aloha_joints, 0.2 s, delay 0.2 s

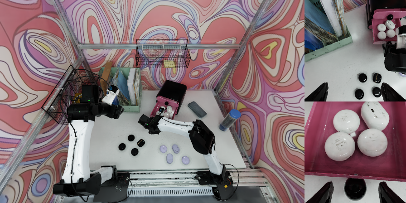R joints 57 124 97 -52 44 75, 343 9 92, 66 -27 -70, -38 -92 -1, 62. L joints 3 71 95 -74 20 22, 283 257 346, 61 -31 -73, -45 -89 0, 73. Camera -127 67 881, 64 -1 -77, -1 -100 0
[0.044, 1.239, 1.652, -1.296, 0.348, 0.386, 0.77, 0.998, 2.166, 1.689, -0.909, 0.770, 1.313, 0.65]

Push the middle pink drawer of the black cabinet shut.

[0.044, 1.239, 1.652, -1.295, 0.348, 0.386, 0.77, 0.904, 2.187, 1.666, -0.755, 0.848, 1.166, 0.66]
